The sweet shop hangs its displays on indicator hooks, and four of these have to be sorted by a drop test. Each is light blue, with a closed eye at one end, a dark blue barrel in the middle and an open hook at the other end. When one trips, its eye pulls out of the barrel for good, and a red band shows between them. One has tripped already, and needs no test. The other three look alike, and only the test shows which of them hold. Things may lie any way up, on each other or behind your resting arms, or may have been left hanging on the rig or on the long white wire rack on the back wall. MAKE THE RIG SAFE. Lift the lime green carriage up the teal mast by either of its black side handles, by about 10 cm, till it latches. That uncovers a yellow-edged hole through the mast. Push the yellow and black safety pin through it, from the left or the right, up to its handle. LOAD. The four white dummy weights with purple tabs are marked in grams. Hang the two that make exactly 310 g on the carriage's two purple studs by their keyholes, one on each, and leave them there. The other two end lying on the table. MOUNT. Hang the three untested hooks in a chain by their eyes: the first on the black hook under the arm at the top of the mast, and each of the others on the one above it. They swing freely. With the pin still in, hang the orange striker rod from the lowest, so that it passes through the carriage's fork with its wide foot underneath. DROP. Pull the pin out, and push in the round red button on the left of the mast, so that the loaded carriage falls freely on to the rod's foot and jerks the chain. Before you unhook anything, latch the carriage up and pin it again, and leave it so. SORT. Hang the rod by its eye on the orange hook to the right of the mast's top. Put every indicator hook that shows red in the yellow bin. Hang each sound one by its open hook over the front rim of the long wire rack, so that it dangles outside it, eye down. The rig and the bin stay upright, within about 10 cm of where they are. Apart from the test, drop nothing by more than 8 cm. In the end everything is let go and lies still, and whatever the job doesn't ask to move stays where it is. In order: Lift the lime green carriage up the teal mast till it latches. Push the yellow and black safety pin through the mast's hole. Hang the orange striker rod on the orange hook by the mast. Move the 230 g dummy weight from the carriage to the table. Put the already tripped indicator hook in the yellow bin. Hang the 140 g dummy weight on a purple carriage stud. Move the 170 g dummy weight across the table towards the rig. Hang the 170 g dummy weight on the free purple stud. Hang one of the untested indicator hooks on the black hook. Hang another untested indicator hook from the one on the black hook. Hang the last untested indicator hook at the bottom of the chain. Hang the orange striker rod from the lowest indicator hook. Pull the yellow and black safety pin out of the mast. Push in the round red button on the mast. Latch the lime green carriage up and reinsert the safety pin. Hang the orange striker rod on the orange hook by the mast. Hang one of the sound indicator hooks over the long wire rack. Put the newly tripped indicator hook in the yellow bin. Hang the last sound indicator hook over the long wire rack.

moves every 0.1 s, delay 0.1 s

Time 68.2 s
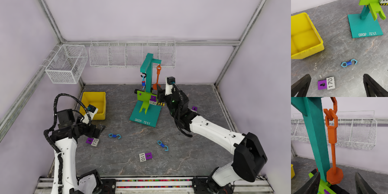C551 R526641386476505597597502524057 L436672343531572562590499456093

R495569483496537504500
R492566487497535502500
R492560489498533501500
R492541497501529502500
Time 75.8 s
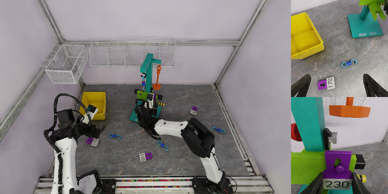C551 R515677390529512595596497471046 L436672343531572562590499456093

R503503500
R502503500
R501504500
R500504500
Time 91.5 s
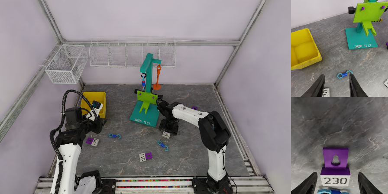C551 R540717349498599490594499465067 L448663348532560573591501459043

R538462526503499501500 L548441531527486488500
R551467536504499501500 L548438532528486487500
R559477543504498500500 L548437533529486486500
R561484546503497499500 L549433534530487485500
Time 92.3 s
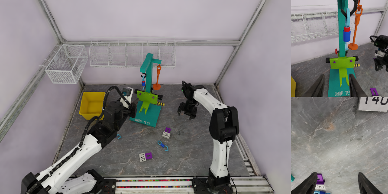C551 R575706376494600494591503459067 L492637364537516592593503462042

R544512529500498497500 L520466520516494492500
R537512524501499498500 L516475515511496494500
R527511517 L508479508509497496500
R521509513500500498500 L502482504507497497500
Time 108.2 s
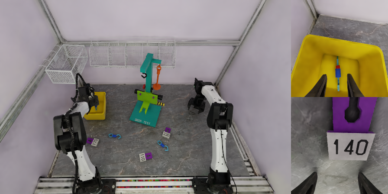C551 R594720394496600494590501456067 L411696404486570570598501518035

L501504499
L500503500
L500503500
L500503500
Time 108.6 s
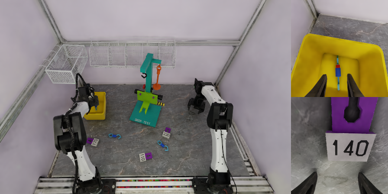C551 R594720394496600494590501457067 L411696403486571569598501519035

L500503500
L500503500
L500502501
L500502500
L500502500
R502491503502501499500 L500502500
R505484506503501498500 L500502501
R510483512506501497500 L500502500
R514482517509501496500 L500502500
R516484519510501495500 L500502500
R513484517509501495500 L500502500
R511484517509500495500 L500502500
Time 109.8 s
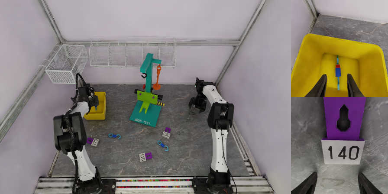C551 R597719396498600497590501455067 L411696403486571569598501519035

R509483516509500496500 L500502500
R510483516509500496500
R511483516509500496500 L500502500
R511482516509500496500 L500502500
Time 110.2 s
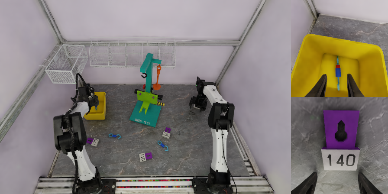C551 R599719399500600502589500455067 L411696404486570570598501519035

R511482515509500496500 L500502500
R509482514508500496500 L500502500
R507482511507500497500
R505482509506500497500
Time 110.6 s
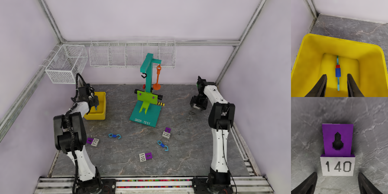C551 R601719401502600505589500455067 L411697404486571569598501519035

R504482508506500498500
R504483507505500498500
R504482507505500498500
R504483507505500498500
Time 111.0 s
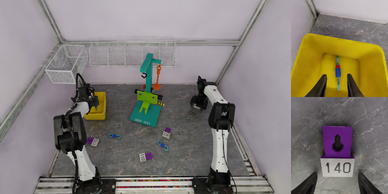C551 R601718401503600506589500455067 L411697404486571569598501519035

R503486506504500498500
R502491505503500499500
R501496503
R500499502
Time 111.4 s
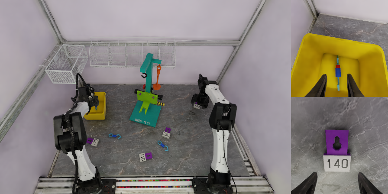C551 R602715402504599509590500455067 L411697404486571569598501519035

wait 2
R502503506
R504506510
R504508509
R504521504495500501500
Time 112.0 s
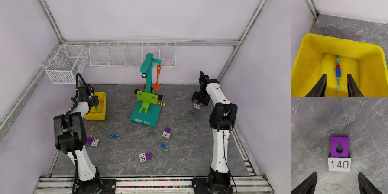C551 R603709408505598518589504455067 L411697404486571569598501519036

R503533497491500501500
R502536496490500501500
R501533494491500501500
R501530494492500501500
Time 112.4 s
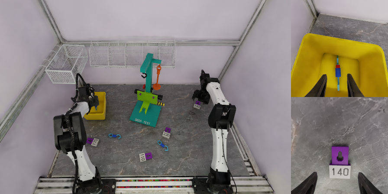C551 R604711410505599516589503455067 L411697404486571569598501519036

R500529494492500501500
R501530496493500501500
R500530495493500501500
R499529492492499501500
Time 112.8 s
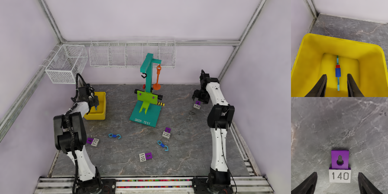C551 R605712411505599516589503455067 L411697404486571569598501519036

R499526492493499501500
R498525492493500501500
R498525492493500501500
R498525492493500501500
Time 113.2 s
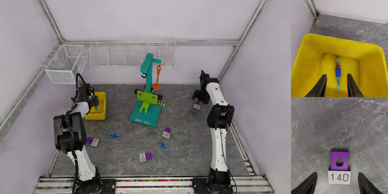C551 R605713411505599516590502455067 L411697404486571569598501519036

R498523492494500501500
R498515494496500501500
R499506497
R499502499
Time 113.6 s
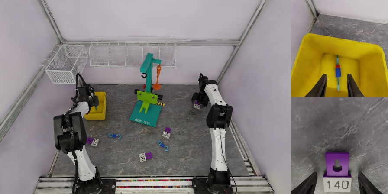C551 R605719409505599510590500455067 L411697404486571569598501519036

R499502499
R499502499
hold
R499498502
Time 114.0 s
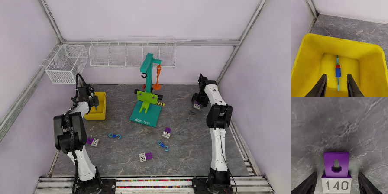C551 R605720408504599509590500455067 L411697404486571569598501519036

R499498502
R499498502
R499498502
R500499501
R500498501
R500498501500500500467
R500499500500500500467
R500498500500500500482
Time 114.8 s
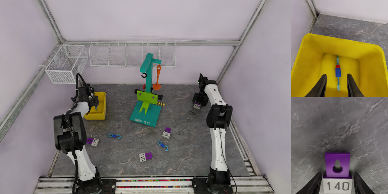C551 R605720409504599510590501455046 L411697404486571569598501519036

R500499500500500500490
R500499500500500500490
R500500500500500500490
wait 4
R497491499501500500490 L505500485495497498532
R495483499503500499490 L510499470490493497532
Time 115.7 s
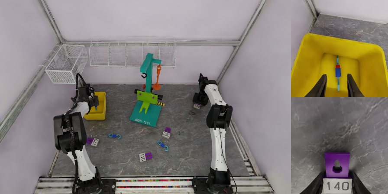C551 R605720409504599510590501455046 L411697403486571569598501519043

R491472494505501498490 L518490447486488494518
R490460490507502497490 L525476428484483492500
R480447493516502491490 L527466415483477488500
R469435503526502485490 L525467408482472485500
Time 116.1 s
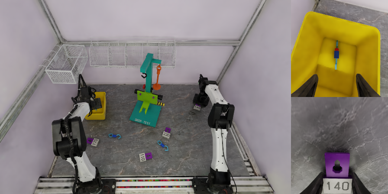C551 R603717403505599509589499454046 L417691388484580558595497531068

R455429507535500482490 L518484409480468481500
R448425511542499481490 L514499412479466478500
R445426504546498481490 L508513422479465476500
R446426499549499482490 L506519429480466475500
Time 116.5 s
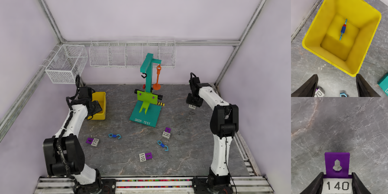C551 R585702398520592534592495461046 L422685367485590540580487558068

R445427493552499484490 L503527435481467474500
R443425490554499487490 L502534438480468474500
R442424486555500490490 L503538443480470475500
R442423482556502492490 L504541447481473477500
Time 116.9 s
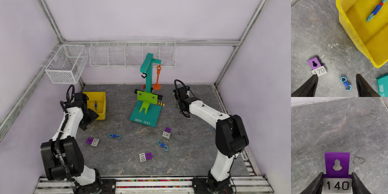C551 R566692391526572564595492470046 L420692353495597523556484581068

R442425477554503495490 L506543453481477480500
R443428473552505497490 L507542458482481483500
R446432471546507498490 L508532466485487487500
R448436471542509500490 L508524471488491491500
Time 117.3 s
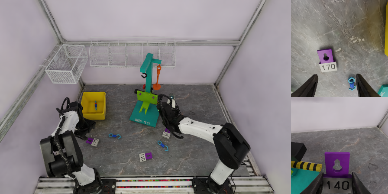C551 R539678381523532592597493478046 L419705341509599506532492594068

R451449474534511501490 L507513479492495494500
R454463475526512500490 L507507484494497496500
R460471485519511502490 L506504488495498496500
R465472494516509506490 L506504488495498497500
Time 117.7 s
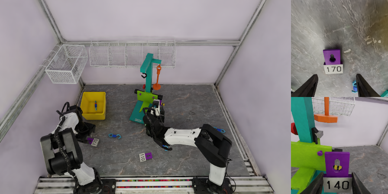C551 R519673375525506597596490476046 L419708339511599503528494596068

R480484509511506508490 L506503488495499497500
R491498519508504508490 L505502488496499497500
R501505522505503507490 L505502488496499497500
R506507524504502506490 L505501489496499498500
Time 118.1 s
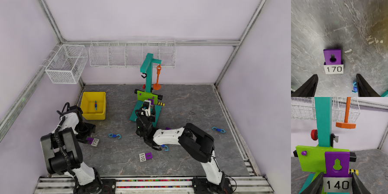C551 R512674379529500596596492471046 L420709338513599501527496596068

R509504520504502506490 L503500493
R506500517504501507490 L502499496
R502495510505500507490 L501499499
R499491505505499507490
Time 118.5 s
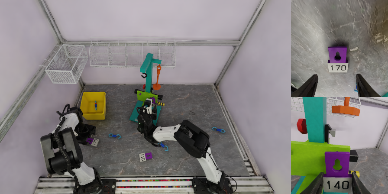C551 R516679385532501595594490469046 L420709336514599498527498596068

R498489502505499507490
R499488501505499507490
R499488501505500507490
R499488501505500507490
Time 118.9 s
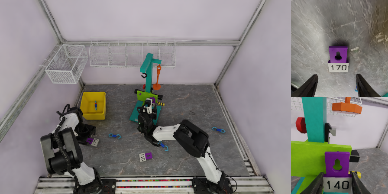C551 R515679385531501595595492469046 L420709336514599498527498596068

R499490500504500506490
R500493500503500504490
R500496500
hold
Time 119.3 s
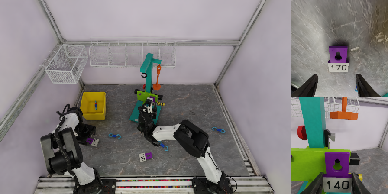C551 R515677385531499595595497469046 L420709336514599498527498596068

hold
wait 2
R500501502
R501502504
R502502506
